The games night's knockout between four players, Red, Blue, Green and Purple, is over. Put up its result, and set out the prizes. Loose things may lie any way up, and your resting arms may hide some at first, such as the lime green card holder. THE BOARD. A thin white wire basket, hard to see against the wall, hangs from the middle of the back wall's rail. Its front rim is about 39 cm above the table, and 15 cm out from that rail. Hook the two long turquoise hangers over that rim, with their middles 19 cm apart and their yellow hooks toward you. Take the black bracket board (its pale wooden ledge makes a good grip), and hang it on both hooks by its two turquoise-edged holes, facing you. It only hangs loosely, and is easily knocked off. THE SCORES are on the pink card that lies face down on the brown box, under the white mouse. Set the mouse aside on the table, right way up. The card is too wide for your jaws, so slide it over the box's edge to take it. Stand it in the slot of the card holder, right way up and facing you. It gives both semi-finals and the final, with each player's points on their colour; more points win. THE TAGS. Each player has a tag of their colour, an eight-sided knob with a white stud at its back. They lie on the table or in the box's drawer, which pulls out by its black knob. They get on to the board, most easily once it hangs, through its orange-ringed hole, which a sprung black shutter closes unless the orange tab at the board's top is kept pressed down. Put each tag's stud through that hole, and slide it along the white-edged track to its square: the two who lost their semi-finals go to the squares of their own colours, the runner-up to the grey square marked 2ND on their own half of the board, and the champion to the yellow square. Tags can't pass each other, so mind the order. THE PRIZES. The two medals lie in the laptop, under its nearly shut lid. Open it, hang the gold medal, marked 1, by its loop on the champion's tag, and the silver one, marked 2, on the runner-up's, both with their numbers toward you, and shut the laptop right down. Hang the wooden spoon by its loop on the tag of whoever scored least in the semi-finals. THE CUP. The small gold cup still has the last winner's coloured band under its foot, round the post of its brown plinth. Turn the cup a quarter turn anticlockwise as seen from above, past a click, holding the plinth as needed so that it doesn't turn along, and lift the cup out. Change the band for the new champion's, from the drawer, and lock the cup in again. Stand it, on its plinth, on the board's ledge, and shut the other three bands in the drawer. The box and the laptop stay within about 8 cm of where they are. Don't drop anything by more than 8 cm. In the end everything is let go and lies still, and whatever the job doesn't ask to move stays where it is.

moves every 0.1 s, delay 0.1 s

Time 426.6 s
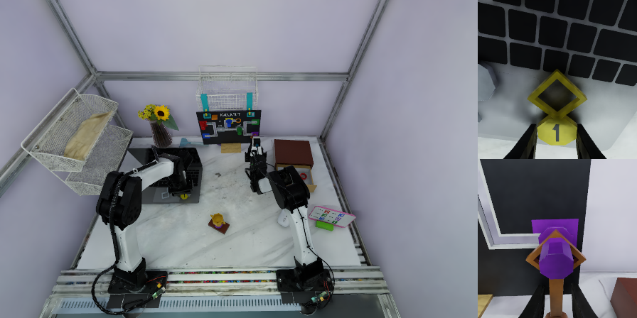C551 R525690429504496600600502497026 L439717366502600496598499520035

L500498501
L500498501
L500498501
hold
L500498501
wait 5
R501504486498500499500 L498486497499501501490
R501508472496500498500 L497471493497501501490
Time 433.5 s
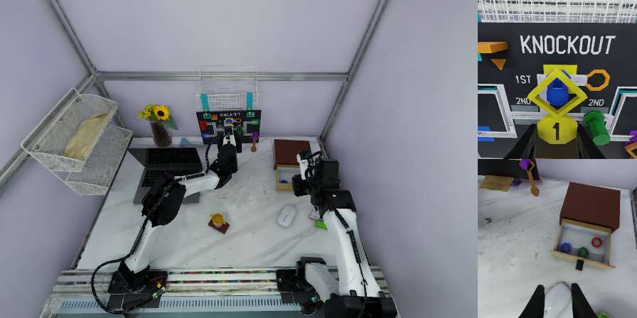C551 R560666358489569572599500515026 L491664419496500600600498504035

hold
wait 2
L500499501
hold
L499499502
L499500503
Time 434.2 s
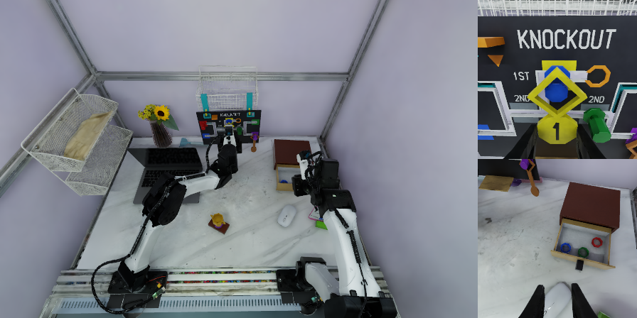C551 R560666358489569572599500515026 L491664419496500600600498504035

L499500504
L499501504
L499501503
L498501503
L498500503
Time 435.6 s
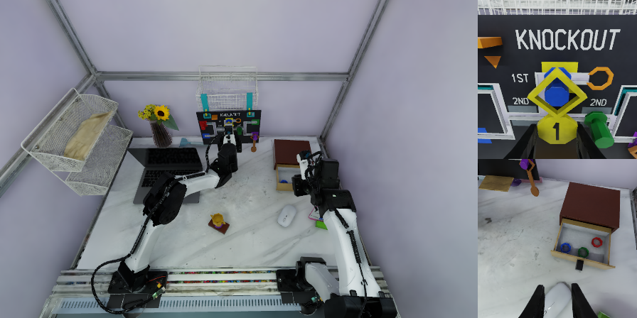C551 R560666358489569572599500515026 L491664421496500600600497504035

L500501508
L499501508
L499500508
L499499507
L499499507
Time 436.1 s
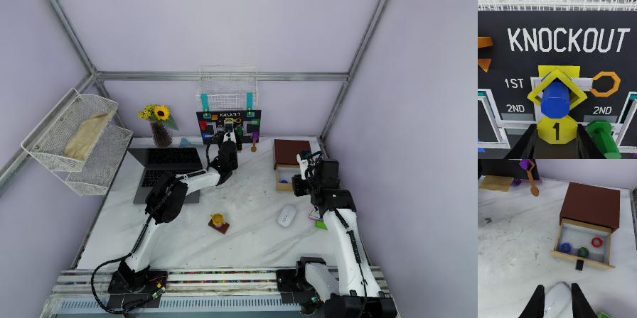C551 R560666358489569572599500515026 L491664424496500600600497504035

L500500505
L500500502
hold
hold
hold
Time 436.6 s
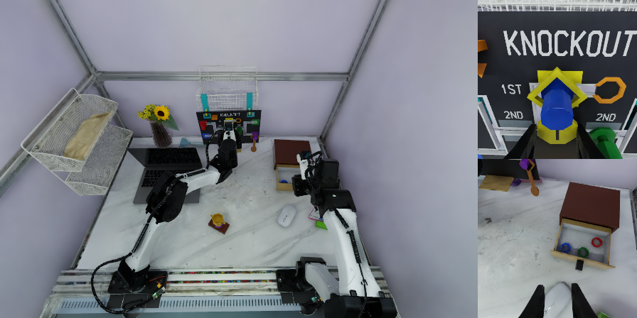C551 R560666358489569572599500515026 L491664425496500600600497504035

L500504500
L500507500
L501510500
L500509500
L500507500
L500503499
L500503499
L500503499
L500503499
L499503499
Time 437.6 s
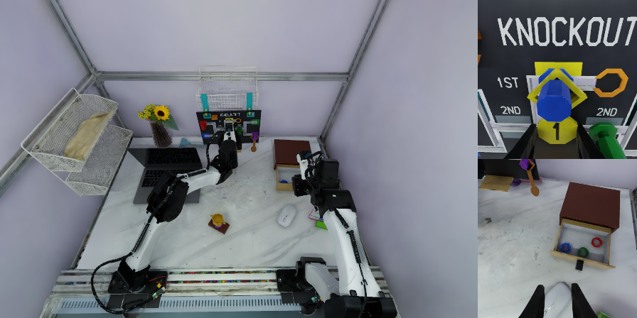C551 R560666358489569572599500515026 L491665426496500600600498504035

L499503499
L499503499
L500503499
hold
hold
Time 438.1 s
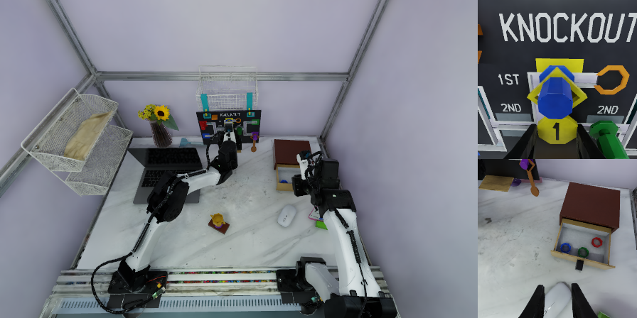C551 R560666358489569572599500515026 L491666425496500600600497504035

hold
L500501500500500500514
L500500500500500500512
L500500500500500500511
hold
hold
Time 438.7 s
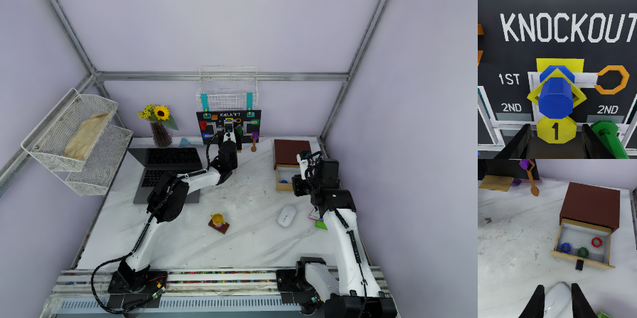C551 R560666358489569572599500515026 L491666425496500600600497504046

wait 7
L500507485497500505500
L500512470494500510500
L488521453483502525500
L480508442477504537500
L466491438475506541500
L455487441473508541500
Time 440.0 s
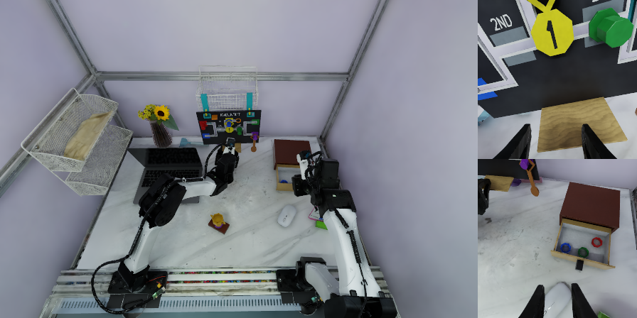C551 R560666358489569572599500515026 L486682409497525597595530495046

L447500441469510540500
L444517440464513541500
L442526439461516539500
L440526439460517536500
L442523439460520531500
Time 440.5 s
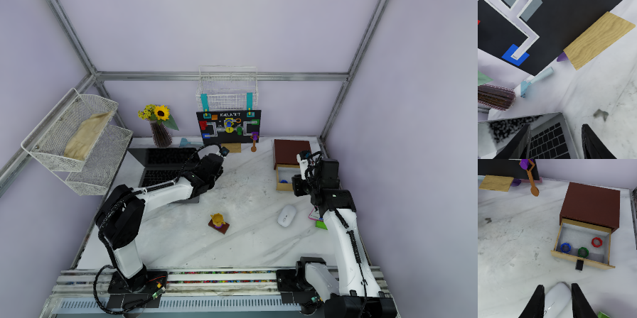C551 R560666358489569572599500515026 L466684389492558581571560464046

L444519439460522527500
L443521443460524522505
L442523446459525518505
L440526454459525513500
L440526459459525509500
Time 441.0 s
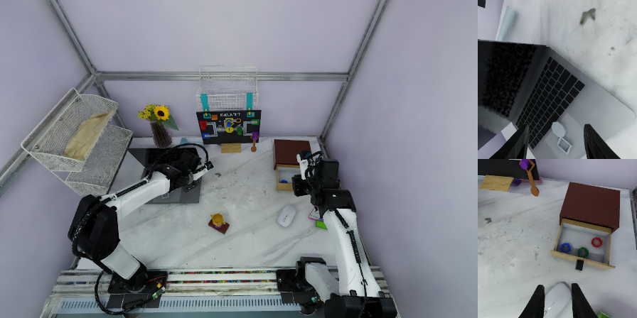C551 R560666358489569572599500515026 L442694373488587547544547424051

L441524470462523503500
L444524481464520498500
L453526491471516495500
L461525497477512494500
L479521493483510494500
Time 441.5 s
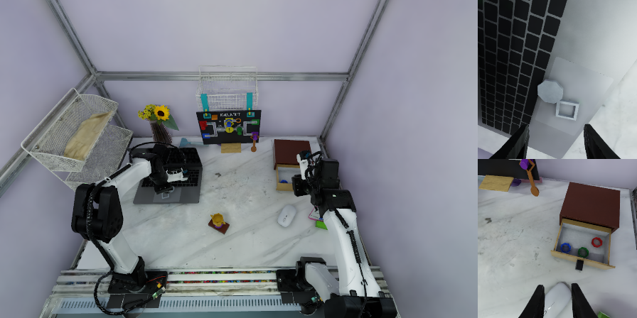C551 R560666358489569572599500515026 L418706370491599513534515407051

L491518490487508495500
L501508488491507497500
L503499490494505498500
L503495491496504498500
L503494492497503498500
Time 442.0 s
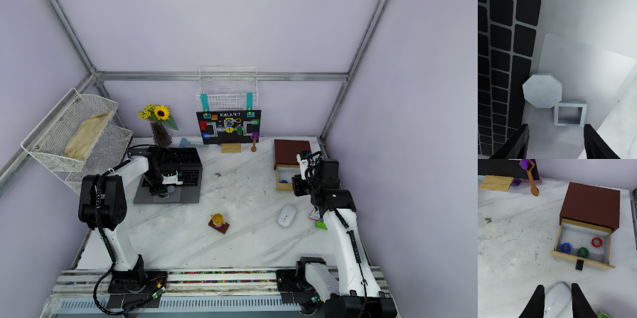C551 R560666358489569572599500515026 L414713370494600502529503404051

L503494492497502498500
L503494492497502499500
L502494492497502499500
L501494495
L500494498
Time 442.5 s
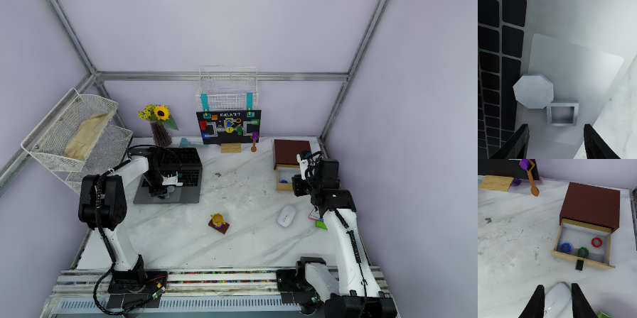C551 R560666358489569572599500515026 L414714368496600499527500404051

L500494501
L500495502
L500496502
L500497502
L500497502
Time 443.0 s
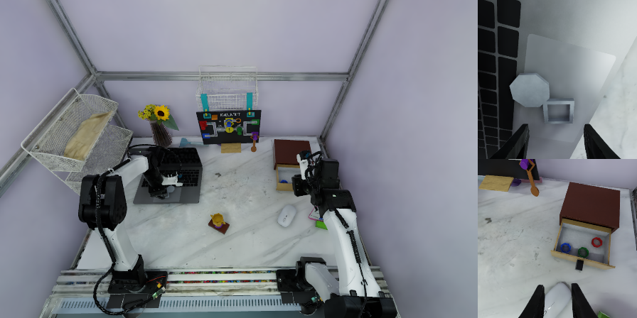C551 R560666358489569572599500515026 L414713368496600498526499403051

L500497502
L500498501
hold
hold
hold
hold
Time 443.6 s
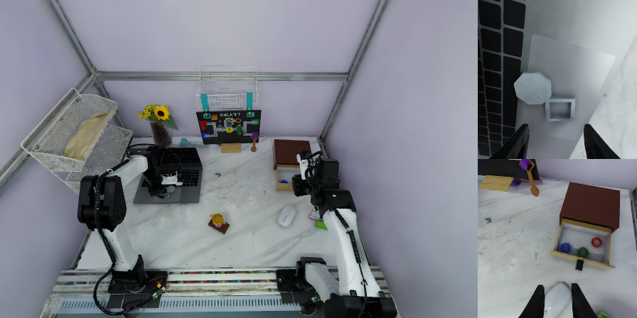C551 R560666358489569572599500515026 L414712368496600499526500403051

L500504500
L501507500
L501510499
L501513499
L501512498
L501514497
L501515497498499500500
L502518496
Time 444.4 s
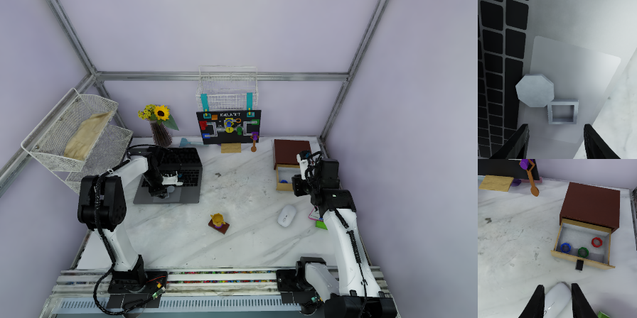C551 R560666358489569572599500515026 L414713368496600500526501403051

L502519496
L502518495
L502517495497498500500
L502515496
L502514496
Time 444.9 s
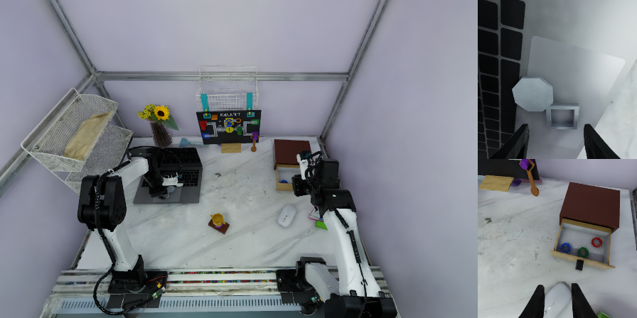C551 R560666358489569572599500515026 L414714369496600501526502404051

L502514495497499500500
L502514495497499500500
L502513495497500500500
L501509497
L501505499
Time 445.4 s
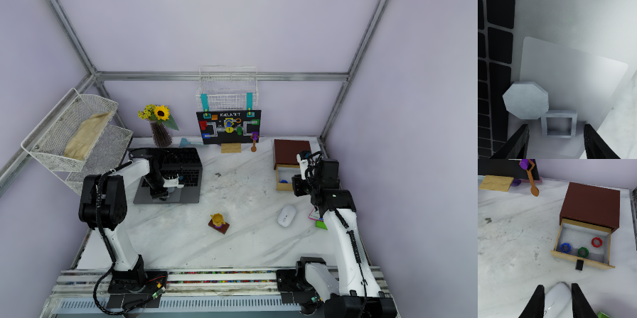C551 R560666358489569572599500515026 L415718367496600499527500404051

hold
L500500500
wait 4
L500499500
L500499500500500500460
L500499500500500500460
L500499500500500500468
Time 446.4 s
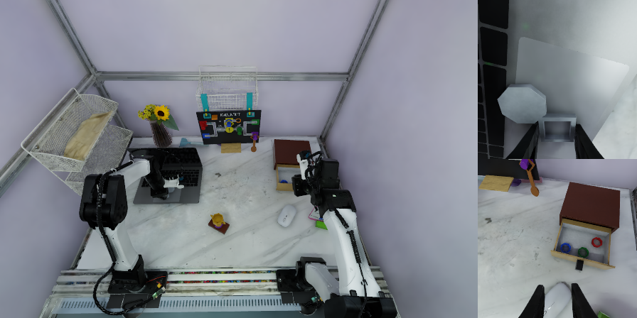C551 R560666358489569572599500515026 L415718367496600499527500404031

L500499500500500500470
L500499500500500500470
L500499500500500500470
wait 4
L500494498
L500488496498500500490
L500482494
L500476492497500500490
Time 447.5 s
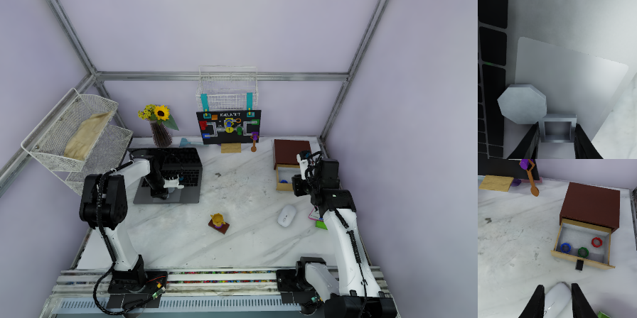C551 R560666358489569572599500515026 L415717366496600497527498404031

L500470495
L500465496
L500460496500500500490
L500457495
R494493505505494499500 L502455494501499500490
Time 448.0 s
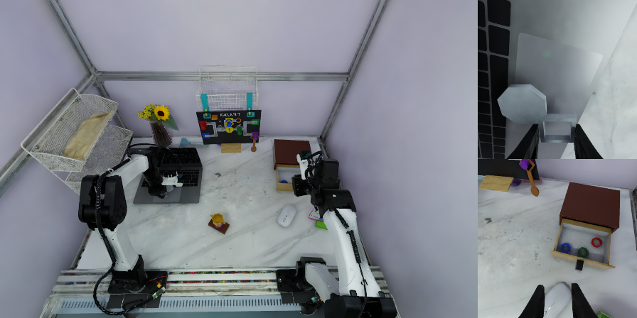C551 R560666358489569572599500515026 L415709366496600494527496404031

R489485510510488497500 L503455492502499499490
R475481508519477494500 L512454495507496495490
R464481504526467492500 L520453499512493490490
R457483499532462490506 L527451478516487481490
R452484496535459488506 L530450456519483473490
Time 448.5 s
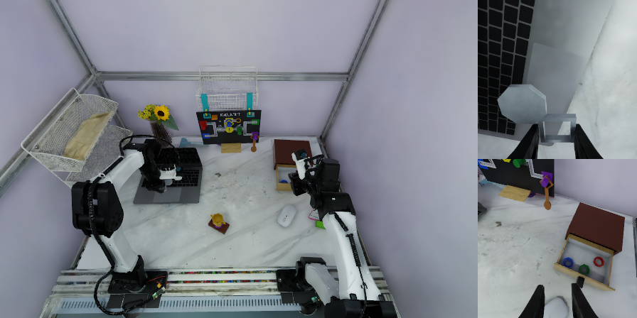C551 R553661361475555580592489536028 L420695364504600502532501405031

R451482497538459487506 L531455435517481466490
R451479496540459486500 L532459432517481462490
R452479495543461486505 L533461447517479459490
R453478492545462486500 L534463458516479458490
R454480490547463486500 L545454479516485456490
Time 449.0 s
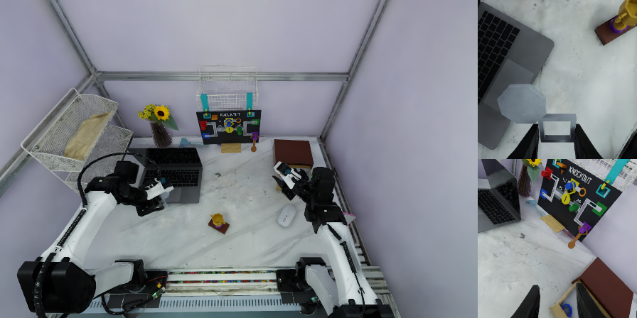C551 R536656361443526578564454561037 L430682335540587527555500417031

R455481490547465486500 L555446493517491455490
R456484488548467487505 L565442509514500454490
R457486486549468488505 L571442517511507454490
R459489485549470490506 L570443523507512456490
R461491484549471491500 L568445525505516458490
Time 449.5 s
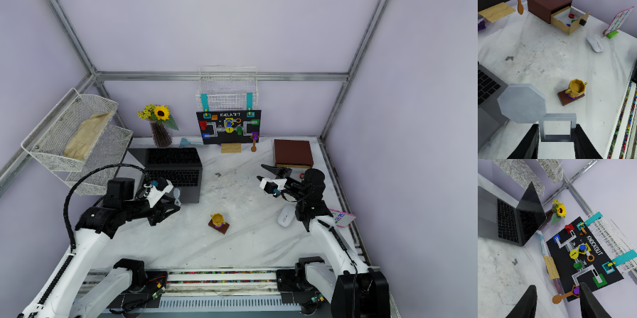C551 R518652360417500556531417546043 L453667333577553534552479417031

R462493484550473492500 L564451525502518463490
R463494483550474493500 L561456523500520466490
R464495485549475495505 L552461521500519473490
R464492487549476496505 L545463518501518477490
R465493496542480498505 L535465516504514483490
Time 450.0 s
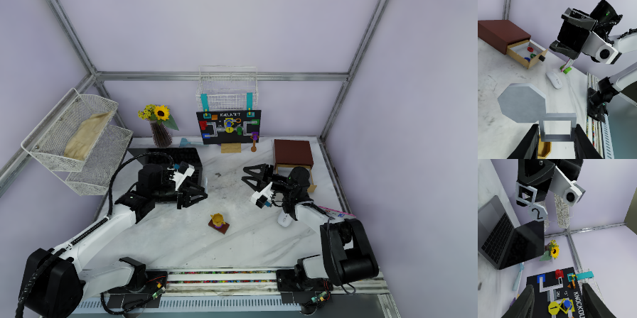C551 R502652356403487521514401505049 L476665341596527508521449417031

R465498503534484499500 L529463516507511486490
R468499500523489500500 L517465510510507489490
R470497494514492500500 L508469506511504492490
R481496491508495500500 L502474503510502494490
R490498495503498500500 L501477503510501495490
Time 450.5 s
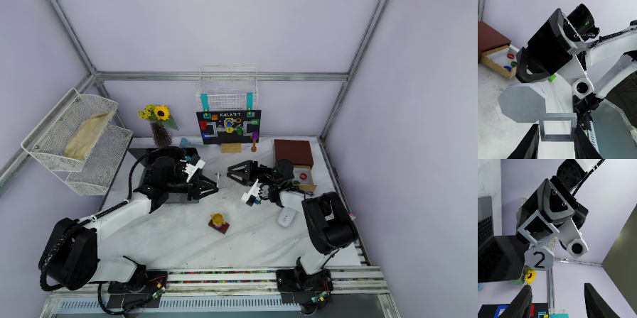C551 R489649354401484499516404476051 L483661344598518499509446417031

R498503501 L501478503510500495490
R499505502 L501479504510500495490
R499505502 L501481504509500496490
R499504502 L500486502507500497490
R499504502 L500492501504499499490
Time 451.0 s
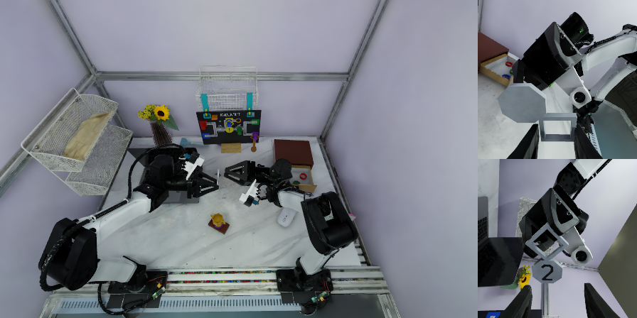C551 R489649354401483499516405475051 L484657345599515499507451413031

R499504502 L499498500
R499504502
R500503501
R500502501
R500502500
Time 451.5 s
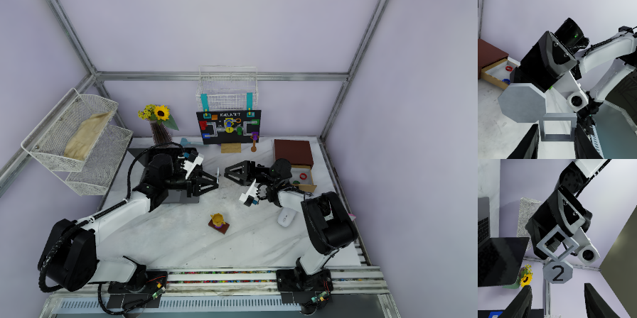C551 R489650355401484499516404476051 L484655345599514499506453412031

L500503501
L500503501
L500503501
R500502500 L500503500
L500502500
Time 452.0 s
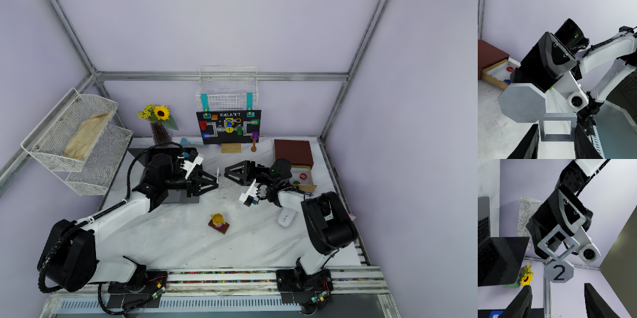C551 R489650355401484500516404476051 L484655345599514500507453412031

hold
hold
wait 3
R494499500
R490498500
R487498501500499500500
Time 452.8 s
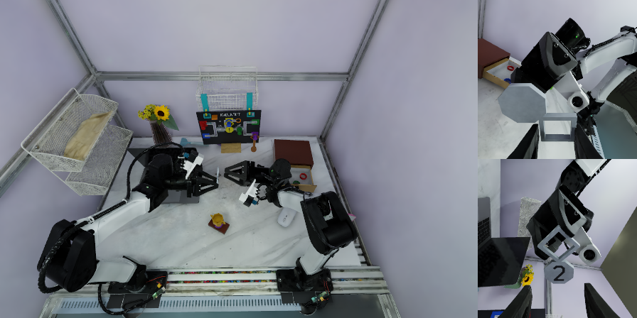C551 R488650355401484500516404477051 L484656346599515500507453412031

R491496503
R493494505
R493491505503500501500
R490490504503500502500
R489490504503500502500
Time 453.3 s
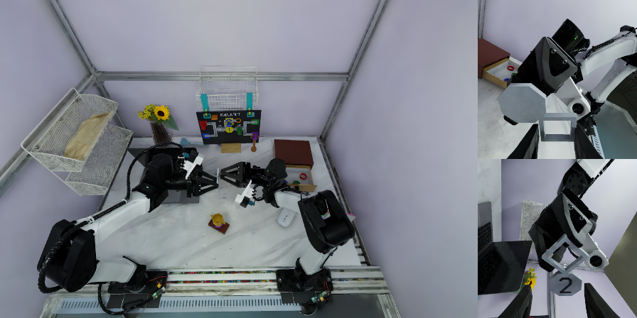C551 R484652354401485498515403479051 L484656346599515500507453412031

R491491504503500501500
R494490504503500501500
R496490504503500501500
R497490503503500501500
R497491503503500501500
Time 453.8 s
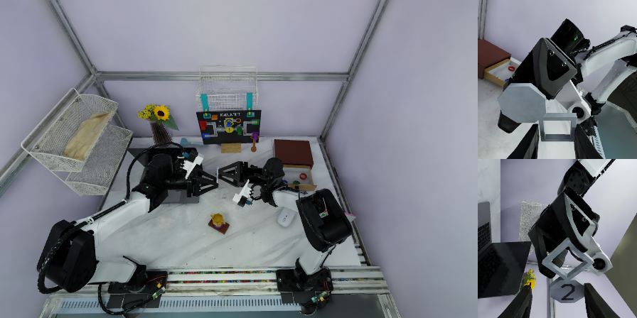C551 R483652355401485498515403479051 L484655346599515501508453412031

R497491503503500501500
R497491503
R497491502 L500501498
R498493501 L501502498
R498495500 L501503497
R499495500 L501503497
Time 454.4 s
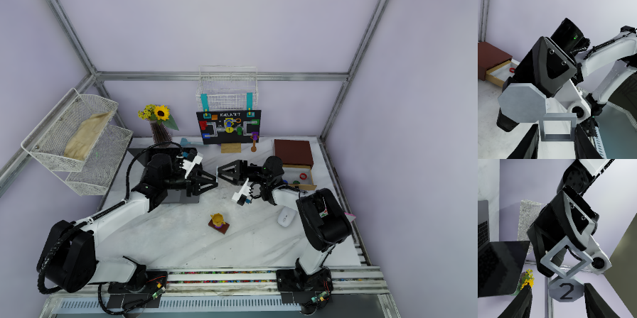C551 R482650355401485498515404477051 L483655346599514502508454411031

R499496500 L501504497
R499497500 L501504497
R502503500 L499502502
R504504500 L498502504
R503503501 L498502504
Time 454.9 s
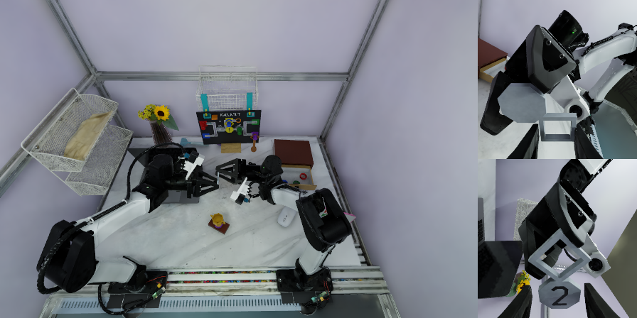C551 R481648355401483497517404476051 L484655344599514499506453412031

R501501501 L499502503
R500499500 L499501503
R499498501 L500501502
R499497502 L500502502
R498495502 L500501502
R499495502 L500501502
R499496502
R500497501
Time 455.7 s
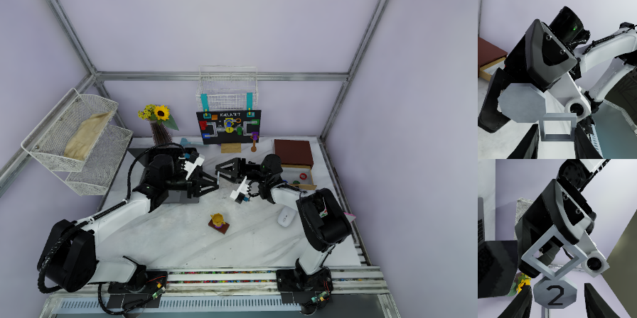C551 R481648356401484498516404477051 L484656345599515499506452412031

R500497500
R500498500
R500498500
R500497500
R500498500
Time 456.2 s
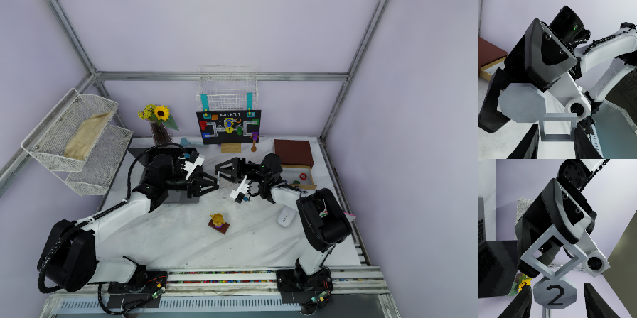C551 R481648356401484498516404477051 L484656345599515499506452412031

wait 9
R502500498
R502501497
R504502496
R504503496
R505504494
R505506493
R505506493
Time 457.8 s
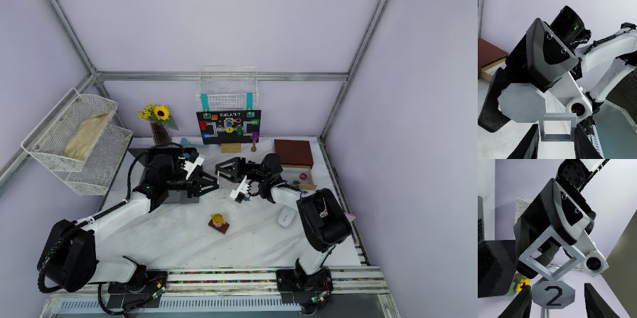C551 R481648356401484498516404476051 L484656345599514500507453412031

R504505495
R504504496
R504504496
R504504496
R503503497
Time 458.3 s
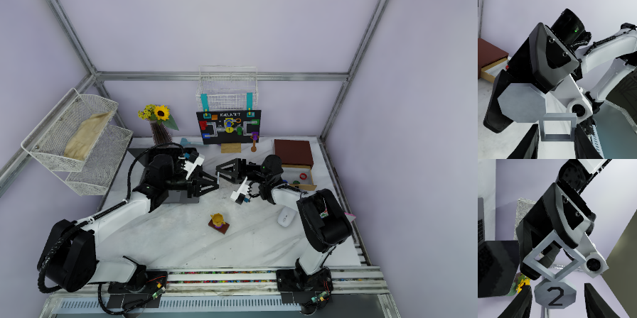C551 R481648355401484498516404476051 L484656345599514500507453412031

R502502498
hold
hold
hold
hold
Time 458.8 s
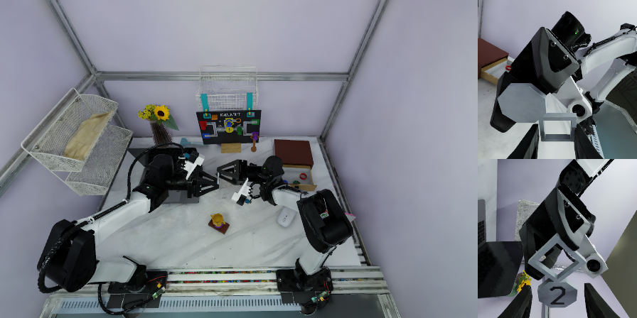C551 R482649354401484497516404476051 L484656345599514500507453412031

R501501500
R502501500
R502501500499500500460
R501500500500500500460
R500500500500500500466
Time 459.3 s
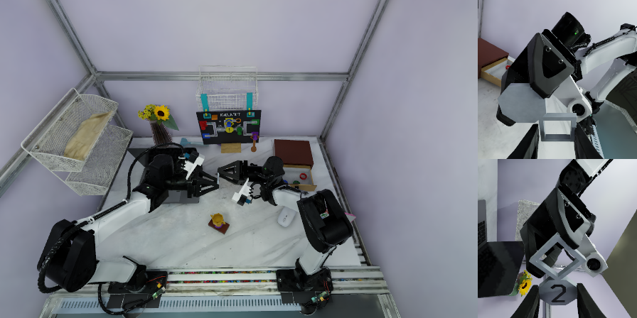C551 R482649355401484497516404477035 L484656345599515500507453412031

R500500500500500500466
R500500500500500500466
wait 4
L500500500500501500514
L499500500500501500512
L499500500500500500510
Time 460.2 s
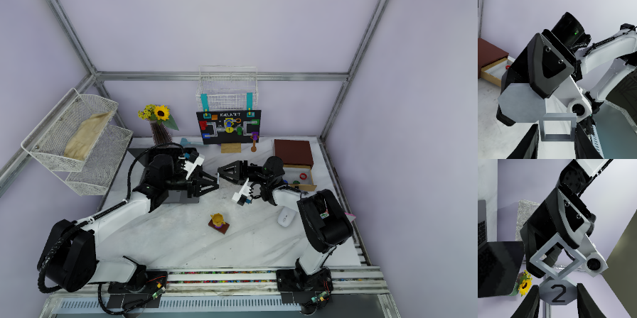C551 R482649355401484497516404477035 L484656345599515500507452412043

hold
L501499498
L501499498
L501499498
L500499498
L500499498
L500499498
L500499498
hold
L484500499497500500500
L469502499495500501500
R500497499500500501490 L454505509483489504500
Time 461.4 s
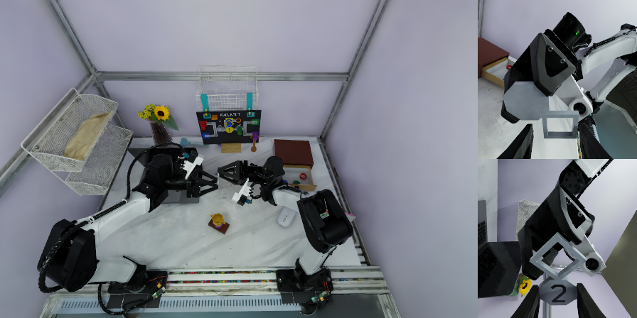C551 R482649354401484497516404477035 L480656346599515501508452413042

R501493498499499502490 L449508515472479506500
R513497512491506504490 L452509518464471505492
R524502527483514506490 L454509521461465504492
R527510539471522509490 L455508526460460502490
R523514545463526512490 L453508529460457501494
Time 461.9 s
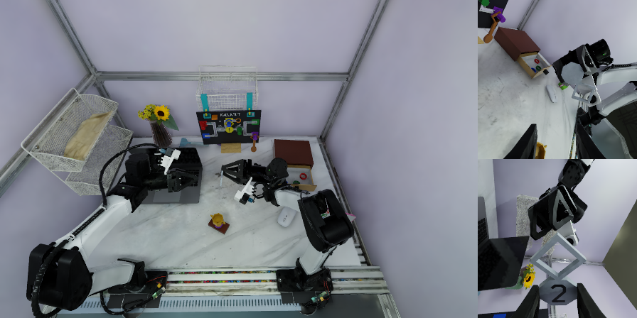C551 R489650360402481510518402487035 L461656353593524528536428440032

R518517547458528517490 L451506532461454498492
R517519550456530520490 L448503533464452497494
R518523553455531523490 L446501532467450495492
R517527554455531525490 L445500531469448494494
R517529553457532528490 L444500530471447492492
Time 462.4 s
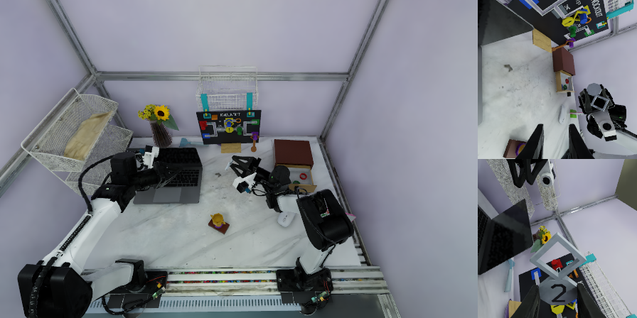C551 R496656377418478553540412526035 L444658364569541559551414499019

R519531552459533530490 L442499529474445491494
R520534550461534533490 L441500529477444490493
R521534550464534534490 L440503528478444489495
R521532550468536536490 L444503527482447489495
R521528549472537538490 L449501526485450490500
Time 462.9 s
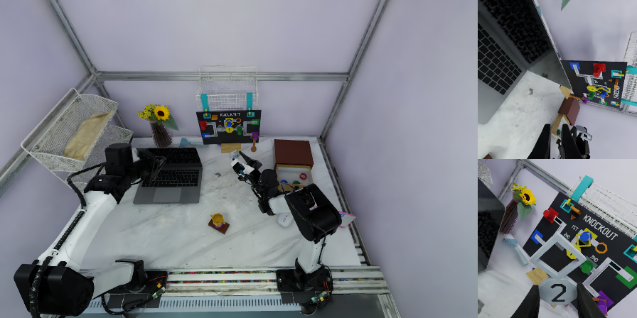C551 R503669394453488587579449535035 L427656374532554578527416548006

R519527547477537538490 L459498523490459493495
R517529544480536537490 L467496521493467495500
R507524544486529531490 L479498511496478497500
R498519543491523526490 L486499505497486499500
R497512539496516517490 L491500500498491500500
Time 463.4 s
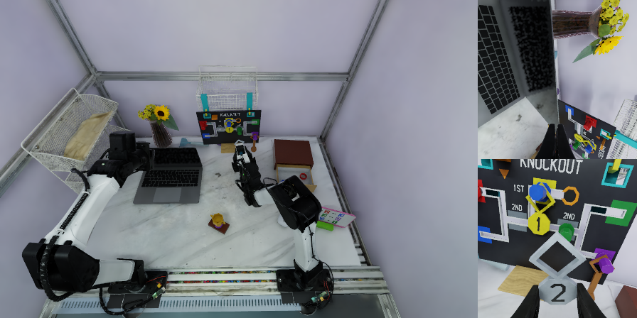C551 R507677410493497600599492507035 L417655381508560580503420560000

R500509533498510510490 L493499501499494500500
R502509520498506505490 L495498502499495500500
R500509512498503502490 L496498502499496500500
R500510507 L496498502499497501500
R498510506 L498500500
